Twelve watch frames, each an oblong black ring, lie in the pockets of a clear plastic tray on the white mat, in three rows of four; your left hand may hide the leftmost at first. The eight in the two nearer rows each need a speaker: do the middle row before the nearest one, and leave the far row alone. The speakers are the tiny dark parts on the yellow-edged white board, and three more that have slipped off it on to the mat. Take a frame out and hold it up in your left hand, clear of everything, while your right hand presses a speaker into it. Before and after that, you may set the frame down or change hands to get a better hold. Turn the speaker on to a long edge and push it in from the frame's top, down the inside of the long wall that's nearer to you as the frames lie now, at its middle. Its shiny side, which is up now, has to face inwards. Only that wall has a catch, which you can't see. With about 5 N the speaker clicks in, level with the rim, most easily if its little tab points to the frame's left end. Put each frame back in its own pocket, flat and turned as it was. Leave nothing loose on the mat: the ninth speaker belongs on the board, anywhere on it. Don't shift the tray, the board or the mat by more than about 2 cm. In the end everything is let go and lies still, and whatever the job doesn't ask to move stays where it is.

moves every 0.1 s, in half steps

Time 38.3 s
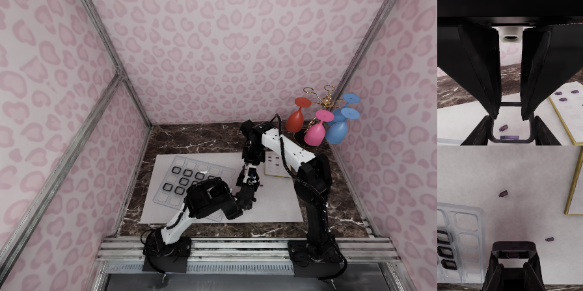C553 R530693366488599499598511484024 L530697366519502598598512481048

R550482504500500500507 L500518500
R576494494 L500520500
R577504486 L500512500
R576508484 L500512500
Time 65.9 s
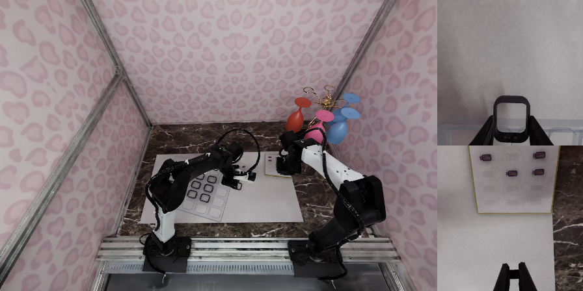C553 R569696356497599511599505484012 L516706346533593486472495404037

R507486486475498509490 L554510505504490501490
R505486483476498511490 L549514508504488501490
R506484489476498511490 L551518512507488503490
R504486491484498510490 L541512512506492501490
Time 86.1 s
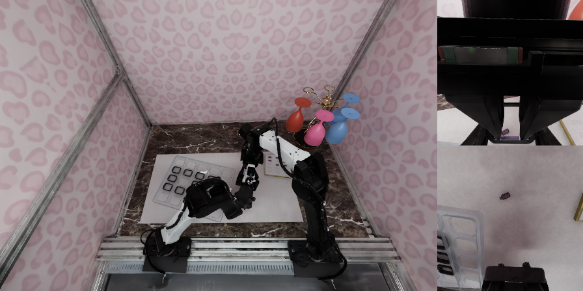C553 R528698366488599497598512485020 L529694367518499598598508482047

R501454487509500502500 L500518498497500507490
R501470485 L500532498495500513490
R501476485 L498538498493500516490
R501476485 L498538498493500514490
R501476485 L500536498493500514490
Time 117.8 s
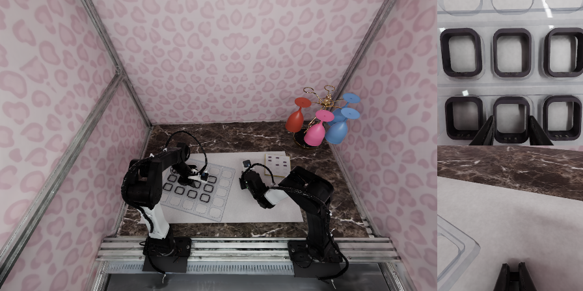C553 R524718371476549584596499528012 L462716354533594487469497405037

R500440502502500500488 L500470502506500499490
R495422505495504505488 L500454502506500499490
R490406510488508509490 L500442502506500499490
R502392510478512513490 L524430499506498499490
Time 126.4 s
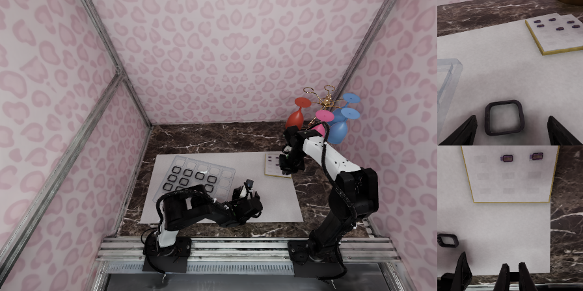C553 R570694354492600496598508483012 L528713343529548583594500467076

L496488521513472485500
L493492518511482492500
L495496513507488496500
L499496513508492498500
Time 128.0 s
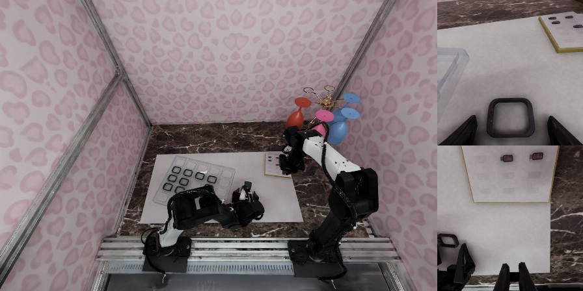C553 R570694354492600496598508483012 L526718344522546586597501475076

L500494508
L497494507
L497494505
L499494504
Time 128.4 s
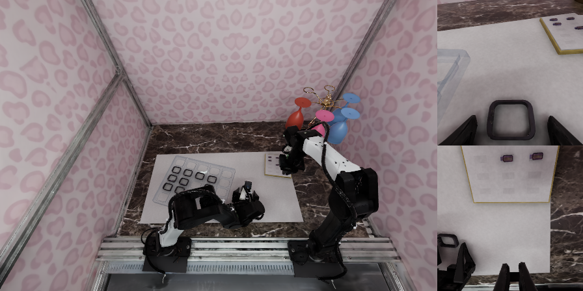C553 R570694354492600496598508483012 L526718345520545587597502476076

L500496502
hold
hold
hold
hold
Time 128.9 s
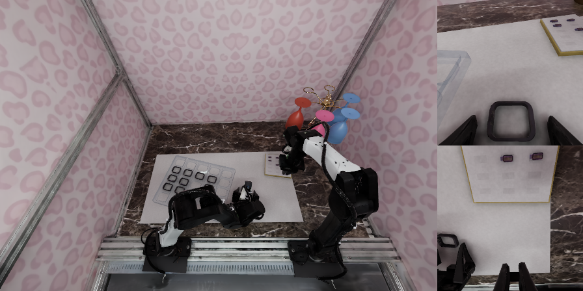C553 R570694354492600496598508483012 L526717345520545587597502476076

L500500500500500500460
L500498500500500500460
L500500500500500500460
L500500500500500500460
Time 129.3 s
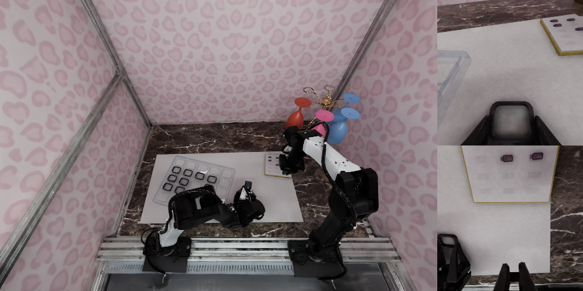C553 R570694354492600496598508483012 L526717345520545587597502476047

L502498500500500500460
L502498500500500500460
L500476500
L500454500
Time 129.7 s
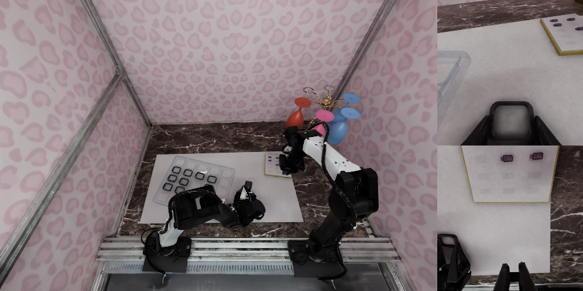C553 R570694354492600496598508483012 L526717345520546587597503476047

L501428516510500498490
L506404529522500495490
L508418529522500495490
R485496505 L508428549529498494490
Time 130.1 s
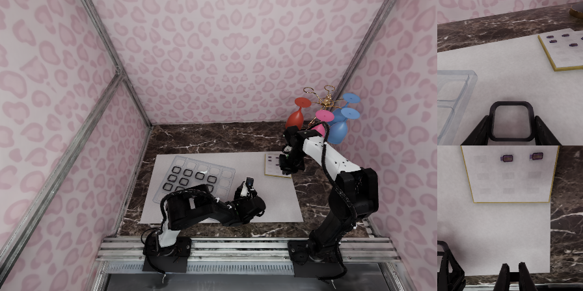C553 R570694354492600496598508483012 L527709347520540590597507476047

R470494512500500502490 L512432569537498492490
R470492514 L514438565535498491490
R448480525 L513452563538498494490
R433472532505500503490 L517452560542500493490
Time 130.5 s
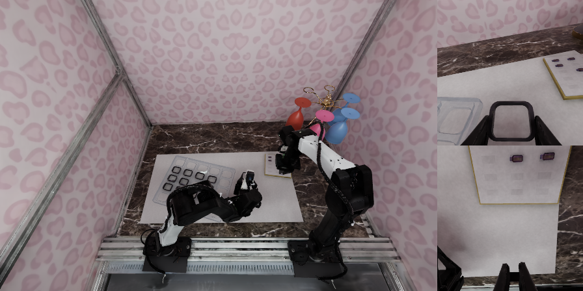C553 R565694356492600496598507483012 L527703357518525595597511479047

R433472532505500503490 L519454553539502492490
R430474529 L513454544535500491490
R430476525501502504490 L511450534532502489490
R418472529 L512450528532502487490
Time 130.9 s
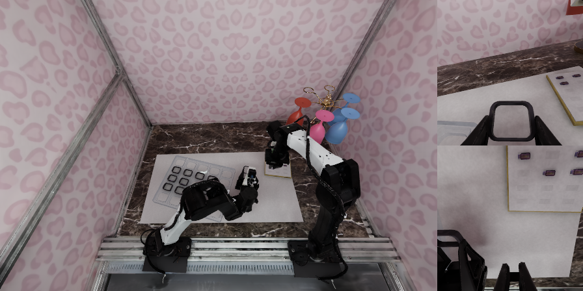C553 R554692362491600498599509485012 L529701364517511598597514481047

R440478517 L508462521524504489490
R440478515 L506470511517504492490
R436478516 L507474503511506492490
R429476523501504504490 L508480500507506492490
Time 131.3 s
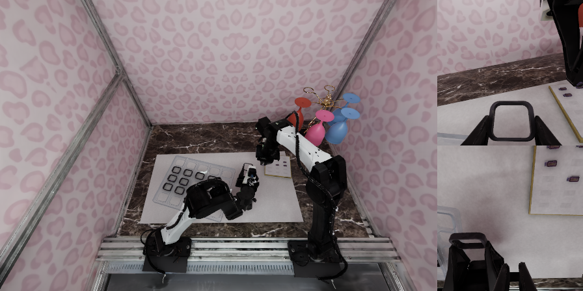C553 R543690366490600499598509485012 L529698366517504599598514483047

R424486516 L508486500505506493490
R436494505 L508490500505506493490
R444496508 L506492501503504495490
R462494504 L506496501
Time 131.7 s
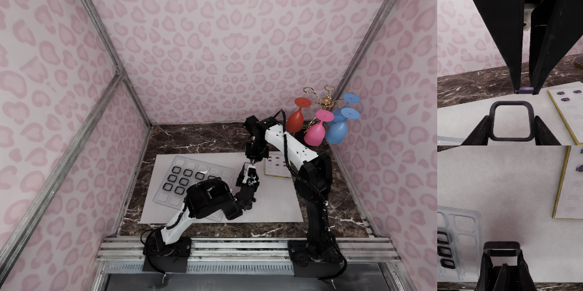C553 R533690369490599499598510485012 L529696366517501598598512482047

R477502497498502502490 L504500501
R486508491
R488512490501500504490
R485514489
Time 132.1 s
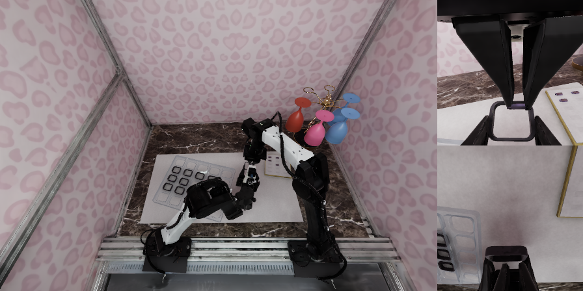C553 R532693367491600497598508484012 L530696366518501598598512482047

R482504493505498505490
R483492497508498509490
R484488499508498509490
R485488497508500509490
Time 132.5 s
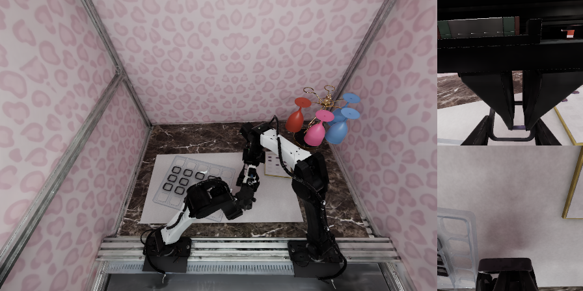C553 R532698366492600495598507484012 L530696366519501598598512481047

R485480499508500509490
R487476499508500509490
R487472499508498507490
R487472499508498507490
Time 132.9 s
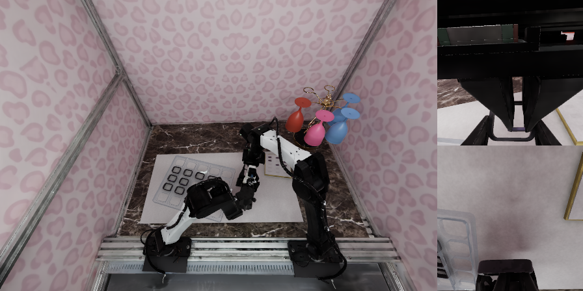C553 R531699366492600496598508484012 L530697366519502598597512481047

R487472499508498507490
R487472499508498507490
R489474498508498507490
R494480501505500505490
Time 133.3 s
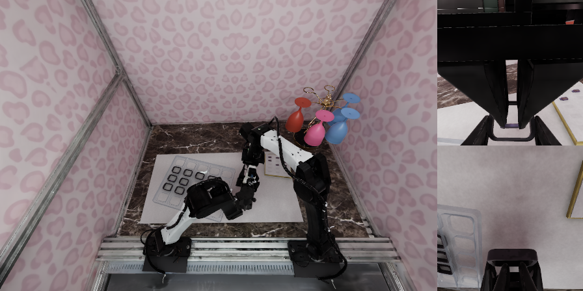C553 R530697365490599498598510485012 L530697366519502598597512481047

R498490500
hold
R500504500
R500504502
R502504502
hold
R502504500
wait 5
R500510500498500498490
R500520500495500497490
R500524500493500497490
R502528500493500495490
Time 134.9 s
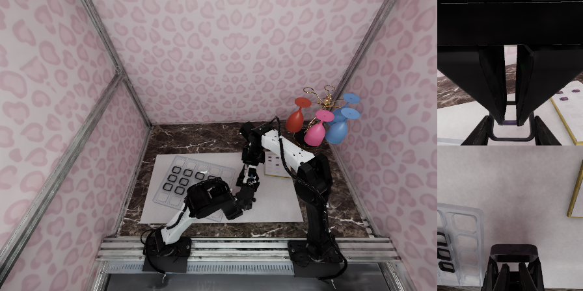C553 R530696365488599499598511485012 L530697366519502598597512481047

R500532500491500496490
R500534498491500496490
R500532498493500495490
R500528498493500495490
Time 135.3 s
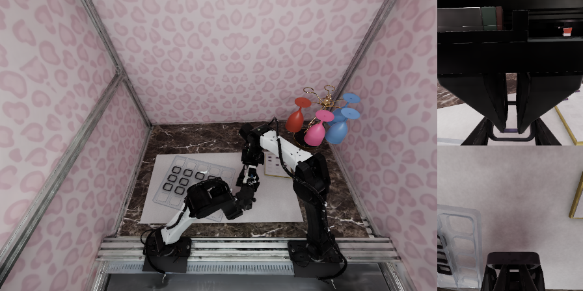C553 R529698365489599497598510484012 L530697366519502598597512481047

R502528498493500495490
R502532498493500495490
R502532498493500495490
R502532498493500495490
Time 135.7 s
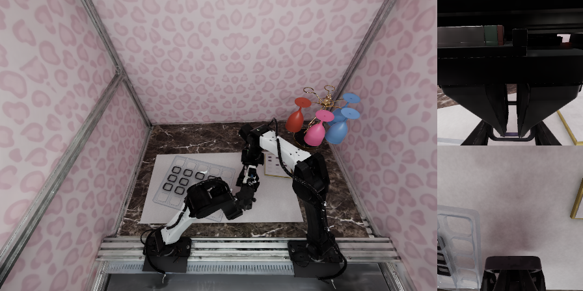C553 R529699365490599496598510484012 L530697366519502598597512481047

R503532505495500495490
R502532512497500496490
R503530516
R501528514 L500496500
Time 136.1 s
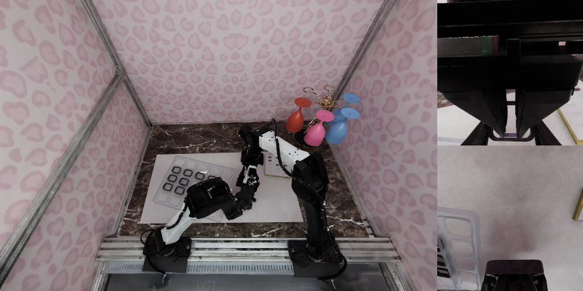C553 R529701365490599495598509484012 L530698366518502598597513481047

R501528514 L500494500
R501530516 L500492500
R501528516 L500492500
R501526516 L500492500
R503526516 L500492500
R503526516 L502492500
R503526514 L502492500
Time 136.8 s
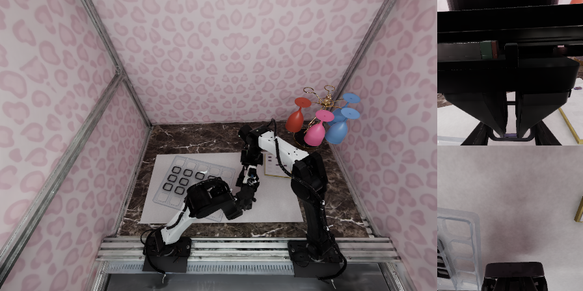C553 R529701366489599495598510484012 L529698366518503598597514482047

R503524514 L500492500
R504524511 L502492500
R506518507 L502492498
R507516505 L504490497503502495490
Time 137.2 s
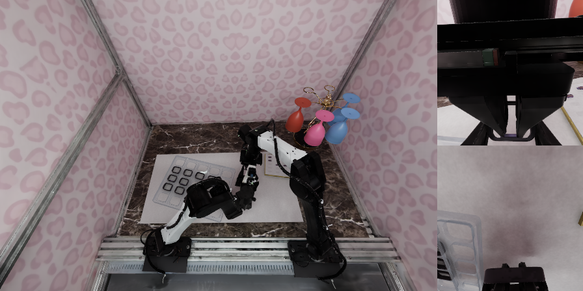C553 R528703367489599494598510484012 L529698367517503598597515483047

R507514505 L504490497503502493490
R507514505 L504490497503502493490
R507514505 L504490497503502493490
R507514505 L504490497503502493490
R507514505 L504490497503502495490
R508514507 L504490497503502495490
R508514507 L504490497503502495490
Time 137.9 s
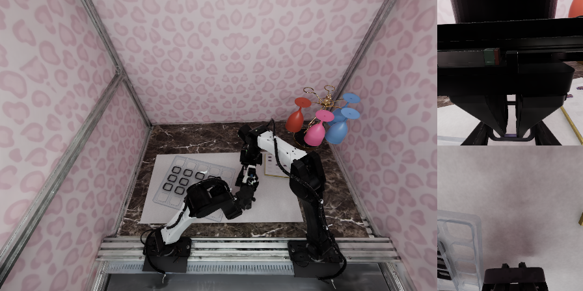C553 R528702366489599494598510484012 L529698367517503598597514482047

R508514507 L504490497
R508516507 L504492499
R508516507 L504492499
R508516507 L504494499
R508516507 L504494499
R508516507 L504494499
R508516507 L502494500
R508516507 L502494500
R508516507 L504494499
R508516507 L502494500
R508518507 L502494500
R508508498501500496514 L502494500
R508498490501500496510 L502494500
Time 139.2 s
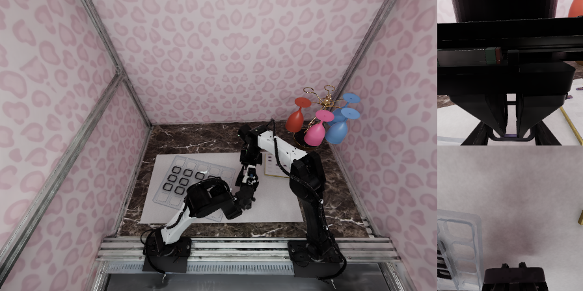C553 R528702366489599494598510484016 L529698367517503598597514482047

R508498490501500496507 L502494500
R506498491 L502494500
R506500491 L502496500
R506500491
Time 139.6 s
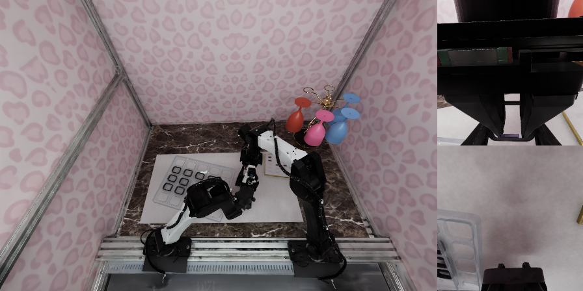C553 R528702366489599494598510484020 L529698367518502598597514482047

R506502491
R506490489
R506480489504500499500
R506462489506500501500
R504446491511498504500
R502452491511498504500 L500504500
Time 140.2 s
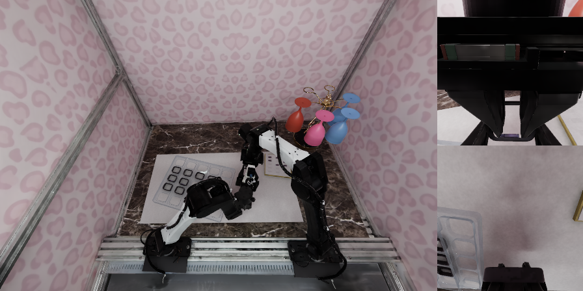C553 R529699366489599496598511484020 L529695366518499598598509482047

R500460492509498502500 L498512502495498507490
R500470492507498503500 L498520502494498511490
R500476492506498501500 L498526502493498514490
R500476492506498501500 L498526502493498514490
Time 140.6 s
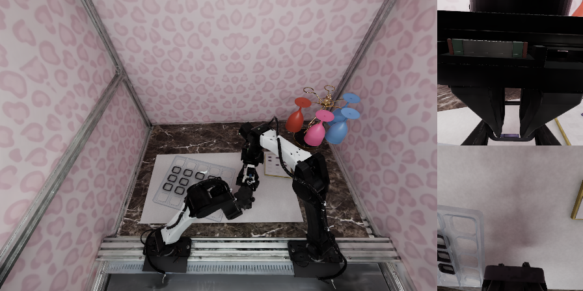C553 R529698366488599497598511484020 L530694366519497598598507482047

R500476492506498501500 L498526502493498514490
R501478496 L496526503493498514490
R500480498 L495528503493498514490
R497484496 L493530504491498516490
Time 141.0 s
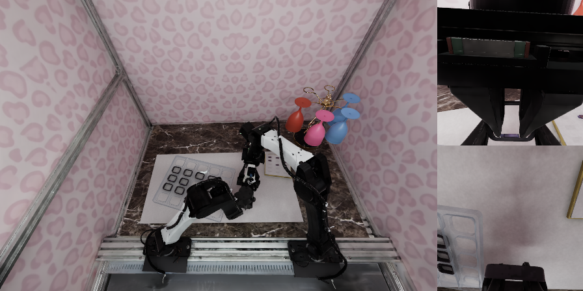C553 R530696366489599499598511484020 L531693366519497598598506481047

R497486496 L490532502491498516490
R497490496 L490530502493498516490
R499494496 L490524502494498511490
R499498496 L490520502496498509490
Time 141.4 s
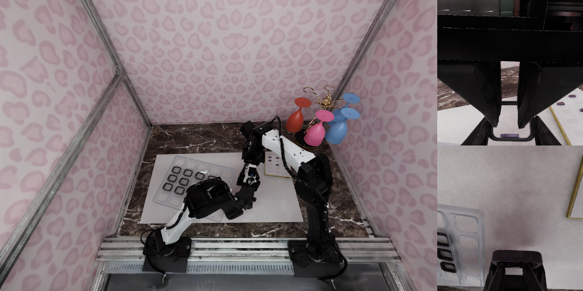C553 R530695366488599500598512484020 L531695366519500598598510481047

R499500496 L492514500497498507490
R499500496 L494508499
R499500496 L496504501
L496502501
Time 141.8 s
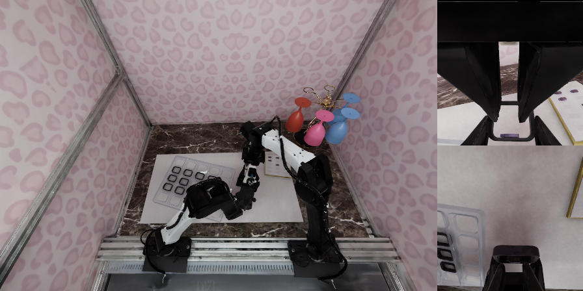C553 R529695366488599500598512485020 L530697366519502598597512480047

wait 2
R507488505498500502509 L498506500
R517476511498500500509 L498512500
R544478505500500500507 L498520500
R567486498 L498530500
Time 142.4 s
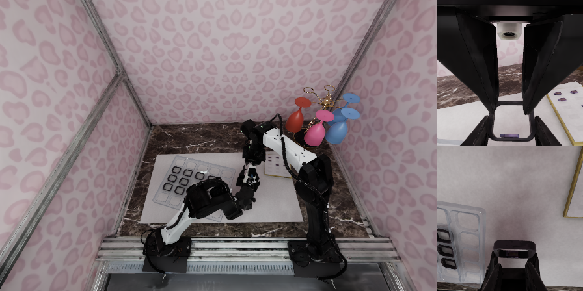C553 R532692366488599500598512486026 L530697366519501598597511481048

R591504487 L500540500
R595508484 L500546500
R587510488513496501500 L498538490490500500490
R582514491523490501500 L498526480479500498490
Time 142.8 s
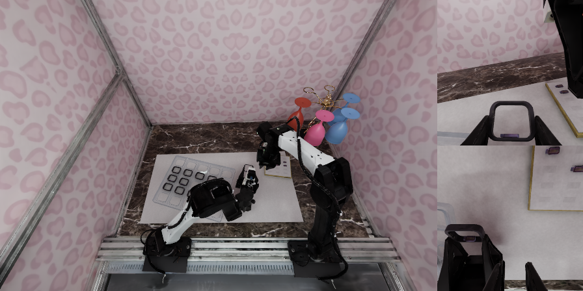C553 R548694360490599499598510485026 L529702366519504598597512480048

R576514494536484498500 L496524460465500499490
R571508508546480496500 L494518444456500497490
R565506519554480493500 L494518432450500496490
R561506526556480492500 L487536429447500501490
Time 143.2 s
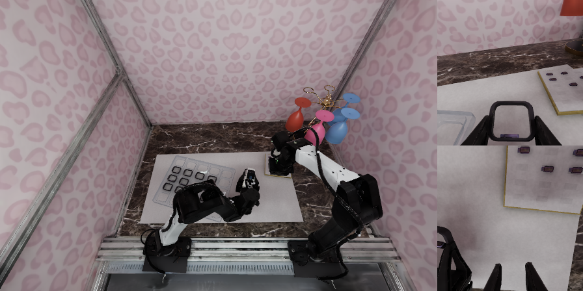C553 R559695354490598515599511496026 L530700358522521595597504477047

R556506531558480492500 L479560431446500507490
R548504533553480491500 L476572434451500510490
R531498539543486493500 L477566448462500512490
R521494541540488494500 L482558461475498509507
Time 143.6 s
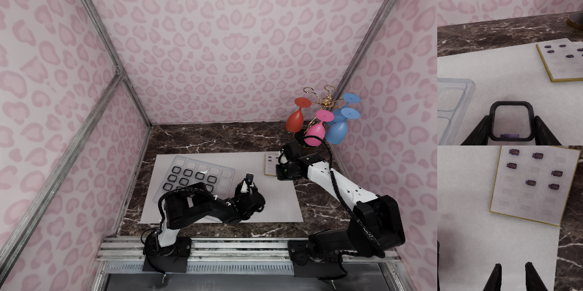C553 R566697354490594534599507508026 L527707349521541589597502476048

R518494537536490495500 L486548474487498505500
R520498528532492495500 L492538481494498501500
R518494527530494496500 L494538483
R514492528526496497500 L497536486
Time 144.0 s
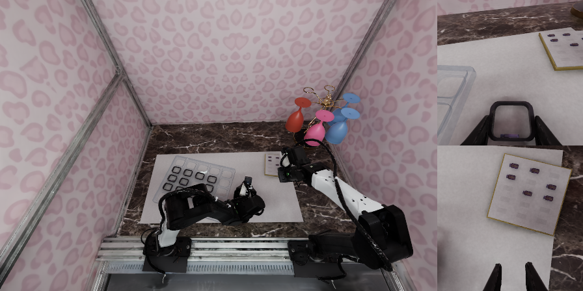C553 R568697354490589544599504514026 L526711347521544587597501476048

R512494526524496497500 L498536490
R514496526524496497500 L499536494
R515496523526496497500 L497534496
R515494523524496497500 L497534496
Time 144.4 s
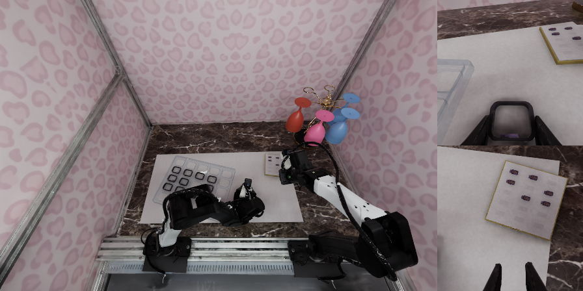C553 R569697354489585551598502518026 L526714346521545587597501476048

R511492524520498498500 L497526496
R507492525516502499500 L500520498
R505494523512502499500 L500516498
R506496521508504500500 L500516498
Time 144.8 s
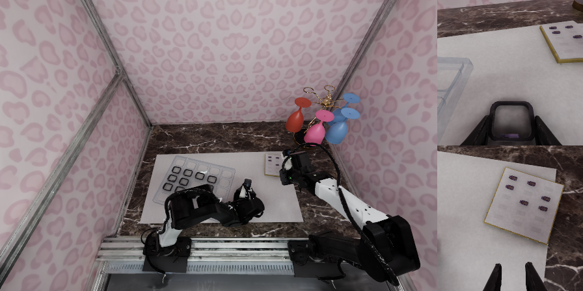C553 R569697355489583555598500520026 L526715346521544587597501476048

R506496519508504500500 L499518496
R505498515506504501500 L497518496
R504502509 L497514496
R503504504 L500506498
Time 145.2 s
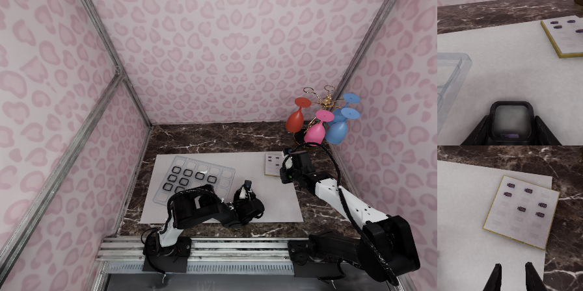C553 R570696358489581558598499519026 L526717346520545587597502476048

R502504502
R500506500
R500506498
R500504498
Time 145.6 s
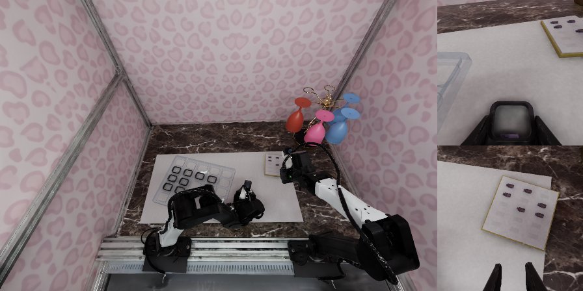C553 R570696358490581558598499518026 L526717346520545587597502477048

hold
hold
hold
L500498502500500500514
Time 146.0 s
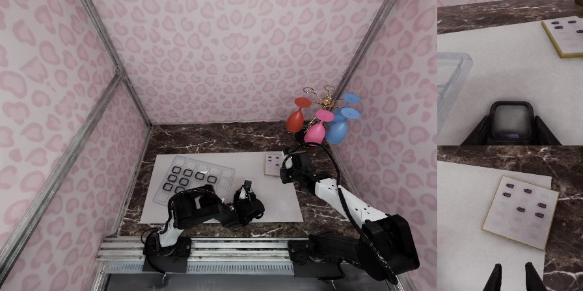C553 R570696358490581558598499518026 L526717346520545587597502477050

L500500502500500500510
L502498502500500500505
L502498502
L502498502
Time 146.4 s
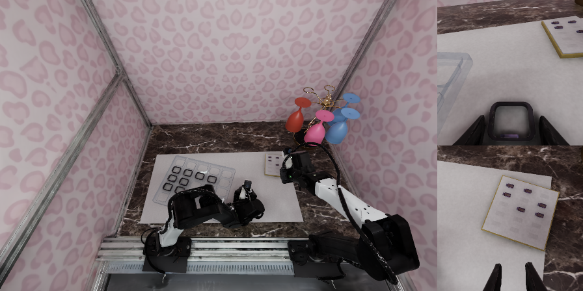C553 R570696358490581558598499518026 L526717346520545587597502477058

L502500502
L500500502
L500490500500500500510
L500478500500500500510
L500476500497510505514
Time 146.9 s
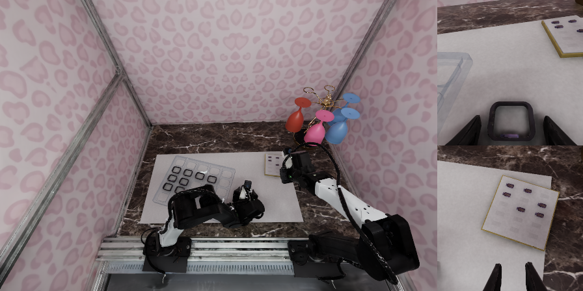C553 R570696358490581558598499518026 L526717346520545587597503477069

L502472500494522509509
L506470499491536514505
L502474498486546521500
L503482493485552524500
